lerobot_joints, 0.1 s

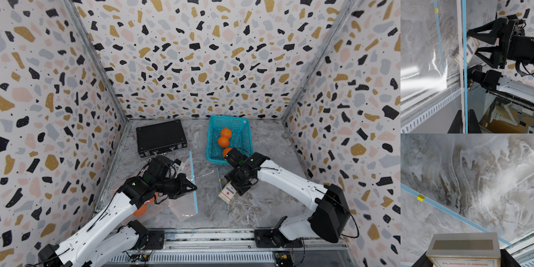R joints 41 85 65 -64 -5 94, 196 -113 122, 3 14 -99, -79 -61 -11, 62. L joints -36 54 47 -38 38 -60, 149 71 226, 11 -83 -55, 7 -55 84, 3. Camera -105 64 882, 64 -3 -77, -1 -100 2
{"right_j1.pos": 41.1, "right_j2.pos": 84.9, "right_j3.pos": 65.0, "right_j4.pos": -63.9, "right_j5.pos": -4.7, "right_j6.pos": 93.6, "right_grip.pos": 65, "left_j1.pos": -35.6, "left_j2.pos": 54.0, "left_j3.pos": 47.2, "left_j4.pos": -38.0, "left_j5.pos": 37.6, "left_j6.pos": -59.6, "left_grip.pos": 3}

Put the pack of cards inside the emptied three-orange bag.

{"right_j1.pos": 45.9, "right_j2.pos": 90.2, "right_j3.pos": 68.5, "right_j4.pos": -60.6, "right_j5.pos": -3.3, "right_j6.pos": 100.5, "right_grip.pos": 49, "left_j1.pos": -35.6, "left_j2.pos": 54.0, "left_j3.pos": 47.2, "left_j4.pos": -38.0, "left_j5.pos": 37.6, "left_j6.pos": -59.6, "left_grip.pos": 0}
